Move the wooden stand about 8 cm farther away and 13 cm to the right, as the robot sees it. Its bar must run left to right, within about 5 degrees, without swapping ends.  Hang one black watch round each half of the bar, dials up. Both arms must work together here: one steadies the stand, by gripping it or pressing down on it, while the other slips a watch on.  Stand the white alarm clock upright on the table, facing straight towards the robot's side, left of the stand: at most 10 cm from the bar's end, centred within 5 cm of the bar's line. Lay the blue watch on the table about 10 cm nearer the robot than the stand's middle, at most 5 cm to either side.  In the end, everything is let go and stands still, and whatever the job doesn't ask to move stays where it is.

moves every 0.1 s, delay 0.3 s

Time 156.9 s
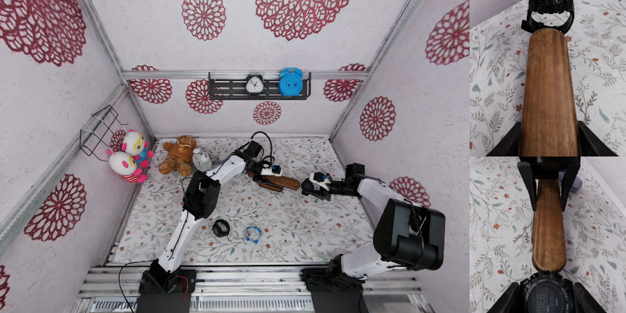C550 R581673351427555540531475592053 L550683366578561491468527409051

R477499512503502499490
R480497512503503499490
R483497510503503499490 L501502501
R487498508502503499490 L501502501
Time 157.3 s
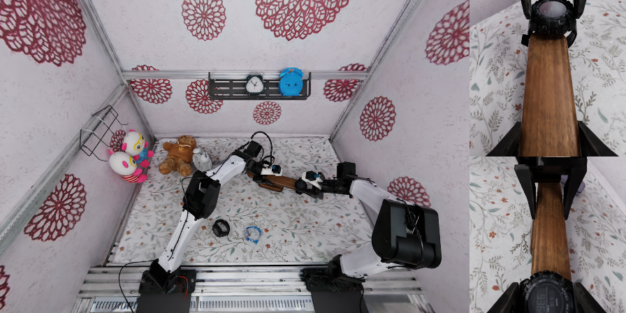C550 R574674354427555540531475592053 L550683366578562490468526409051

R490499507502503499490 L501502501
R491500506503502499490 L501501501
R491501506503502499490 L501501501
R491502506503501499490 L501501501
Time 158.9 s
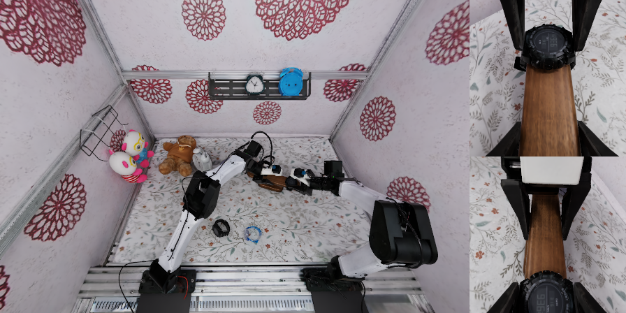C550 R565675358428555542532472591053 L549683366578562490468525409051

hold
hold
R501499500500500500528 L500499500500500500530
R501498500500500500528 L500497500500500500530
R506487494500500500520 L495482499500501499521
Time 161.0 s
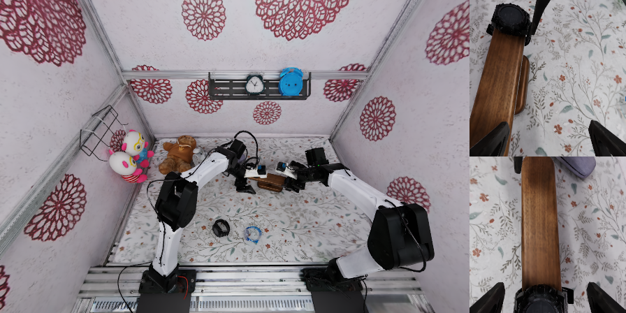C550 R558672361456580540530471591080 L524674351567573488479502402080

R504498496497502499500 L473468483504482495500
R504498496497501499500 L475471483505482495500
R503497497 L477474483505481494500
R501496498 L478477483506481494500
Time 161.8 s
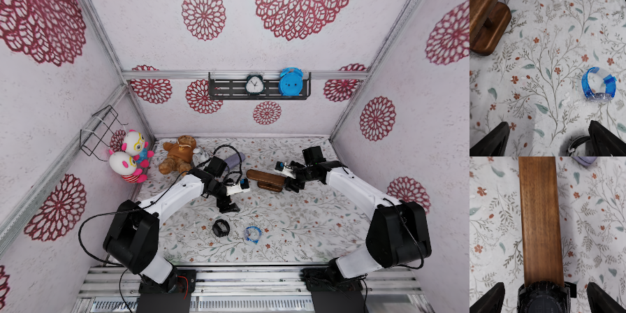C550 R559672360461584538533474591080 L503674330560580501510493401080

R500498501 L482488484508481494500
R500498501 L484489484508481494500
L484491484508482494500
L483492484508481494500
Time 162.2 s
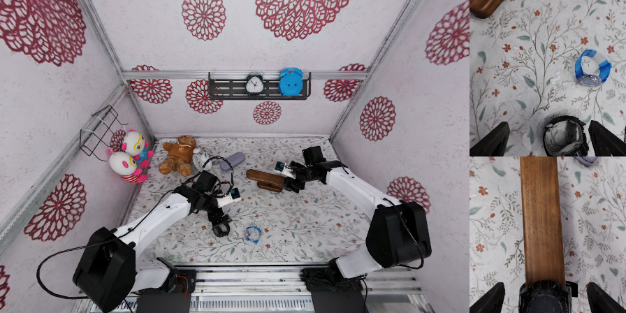C550 R559672360461584537533475591080 L493677321555583510529493404080

L483494486508482494500
L484494488508483494500
L489492494507486494500
L492492495506488494500
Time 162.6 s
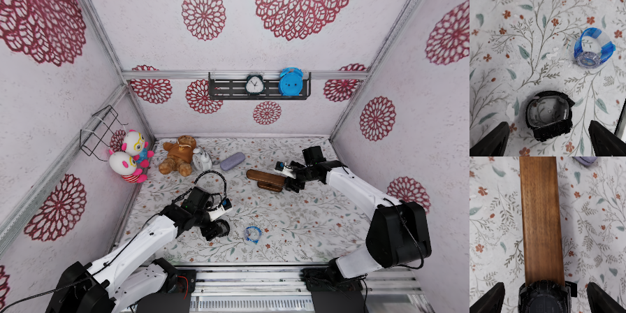C550 R559672360461584537533475591080 L485681311550584520544495410080

L494492496505489494500
L495492495505491494500
L497491497506492494500
L499490499506493493500
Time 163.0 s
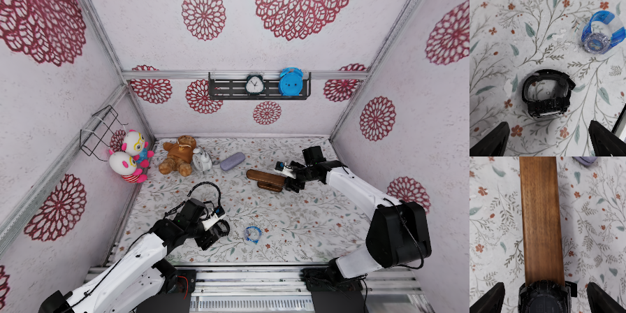C550 R559672360461584537533475591080 L479684306545585528555499416080

L500490500506494493500
L501490501505494493500
L501490501505495493500
L502490500505495493500
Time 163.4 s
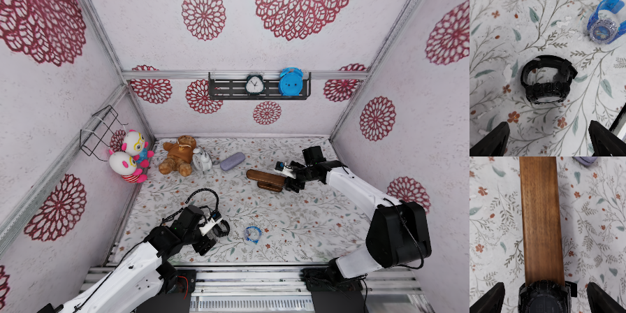C550 R559672360461584537533475591080 L476685303541586531560500420080

L504489502506496492500
L506488503506497492500
L507487506506498492500
L508487506506499491500
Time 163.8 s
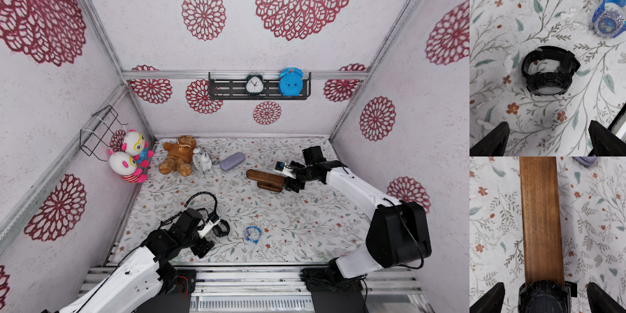C550 R559672360461584537533475591080 L474686301539586532563500423080

L509487506506499491500
L509487506506499491500
L508487507506499492500
L508489507504500494500
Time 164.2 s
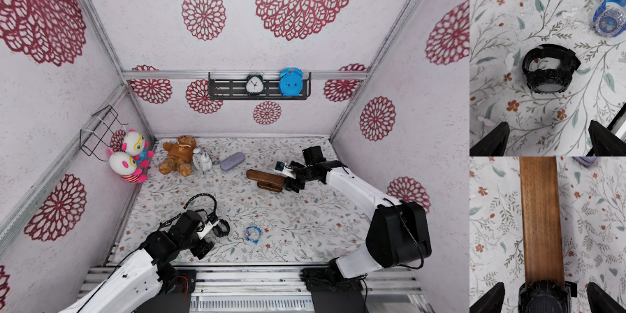C550 R559672360461584537533475591080 L473686301539586533564501423080

L506493504502500496500
L504497501
L503498501
L502498500
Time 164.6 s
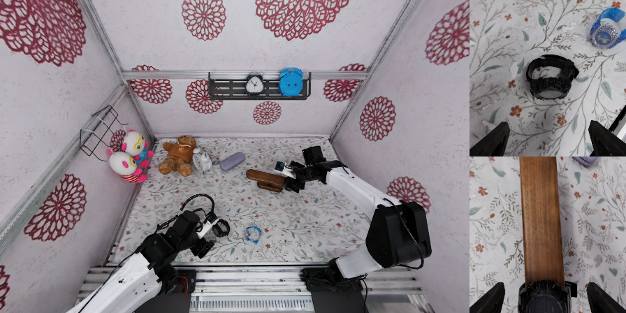C550 R559672360461584537533475591080 L475684302543582538565501424080

hold
hold
hold
R494508503501496500500 L503510504500503500495
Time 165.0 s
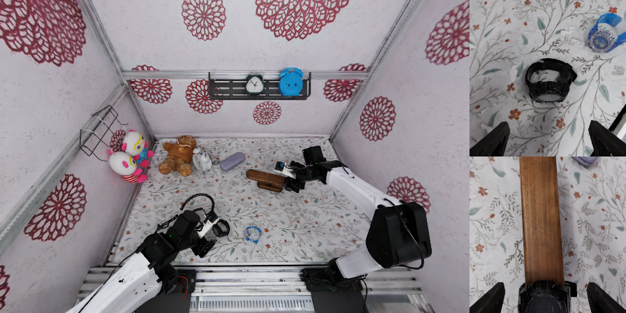C550 R559672360461584538533474591080 L476683303544581538565500424080

R490514505501493500500 L506517508500506500495
R490516505500493500500 L506519507500506500500
R490523506499495500500 L507518507501505500500
R489525505498496500500 L509512507503505499500
R489524505498497500500 L509510508504504499500
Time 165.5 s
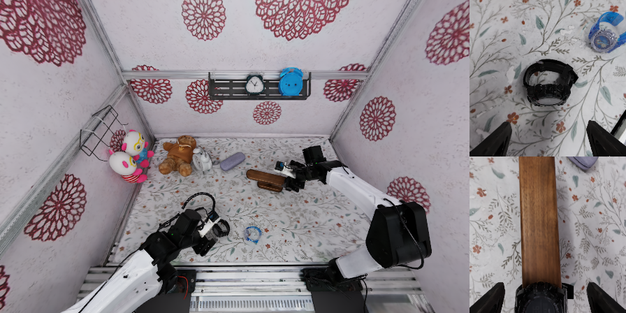C550 R559672361460583539530472591080 L476686303545582536564498423075

R491522502497498500500 L507507506504503499500
R493522501497499500500 L506507505503502500500
R493521500497499500500 L505507504502502500500
R493523500496499500500 L505508504
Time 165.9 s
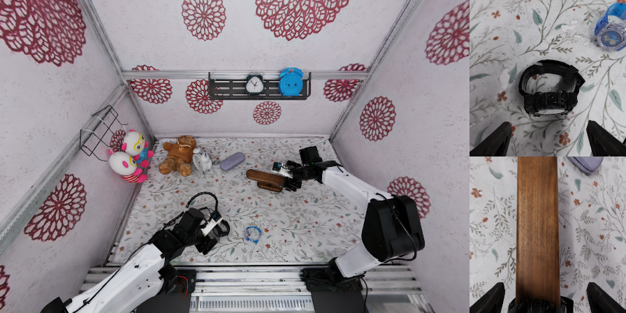C550 R556675363459583538528471592080 L478691305545582534563498422075

R494525499496499500500 L504509503
R494526498495500500500 L504509502
R494524497496500500500 L504508502
R495523496495500499500 L502506502
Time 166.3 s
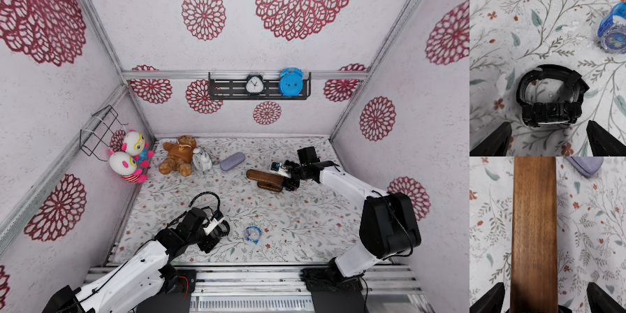C550 R555677365458582539527470592080 L480693307546582534562498422075

R497522494495500499500 L500504501
R498520494494501499500 L499503500
R499519494495501499500 L498504499
R499519494495501499500 L497504499
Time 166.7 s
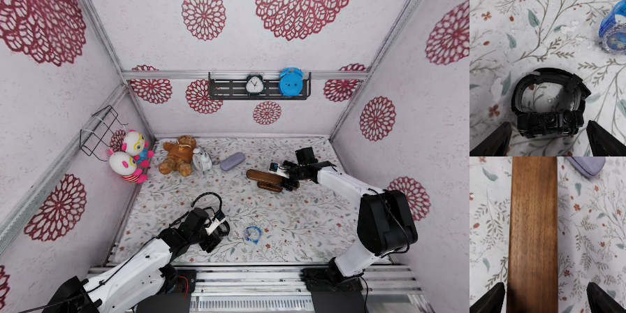C550 R554678366457582539526469592080 L481694308547582534561498421075

R499519494495501499500 L497504498
R499517494495501499500 L497504499
R500511496496501499500 L498502500
R501504499
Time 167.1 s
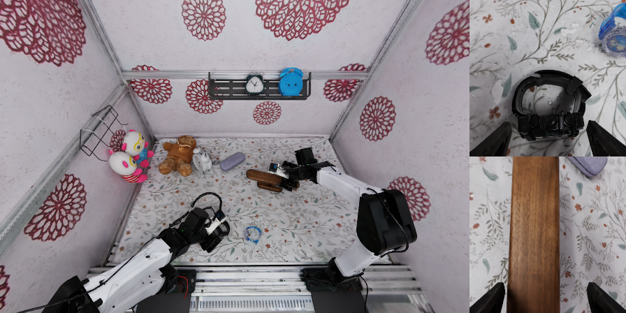C550 R554680365457582538526470592080 L482695308547581534561498421075

hold
hold
hold
R501500500500500500460 L500500500501501500466
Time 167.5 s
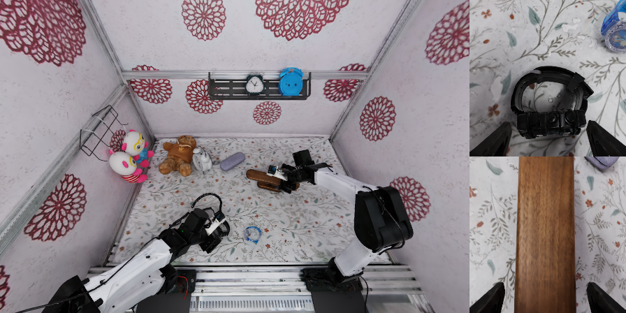C550 R553683364458583535526474593080 L481695307546582534561499421075

R501500500500500500460 L500500500500501500466
R501500500500500500476 L500500500500500500481
R501500500500500500489 L500500499500500500488
R501500500500500500488 L500500499500500500488
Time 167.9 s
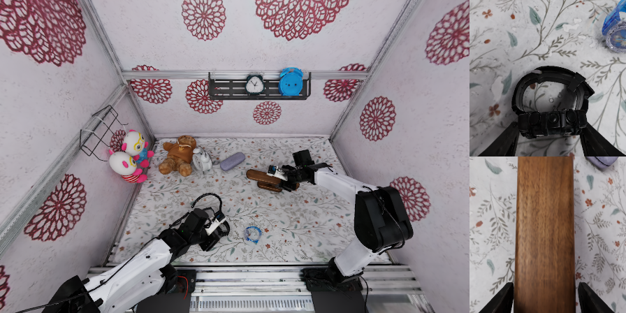C550 R553683364458584536526474593056 L481695308546582535561499421056

R501500500500500500488 L500500499500500500488
L500492500499499499490
R500501500 L500485501498498499490
L503483507494492497490
L506481513491486495490
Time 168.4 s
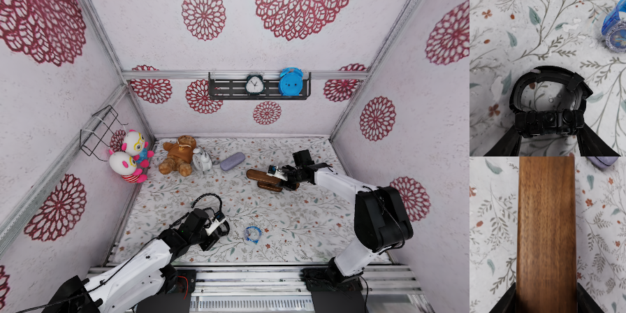C550 R553683364458584535526474593050 L481695307546582535561499421053

L509484519488481493490
L508487521486478492490
L509487524485476492490
L510486525485476491490
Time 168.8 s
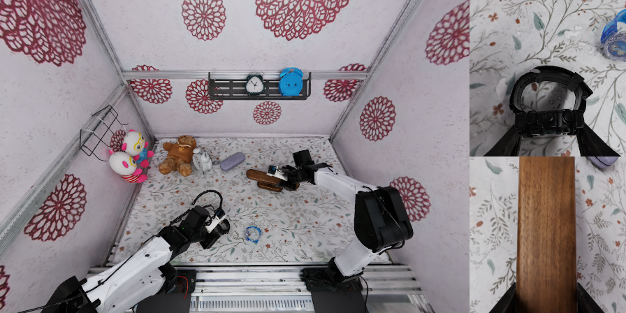C550 R553683364458584535526474593050 L482692309545583534566495425053

L511486526485476490490
L511487526484476490490
L511488525483476490490
L512488525483476490490
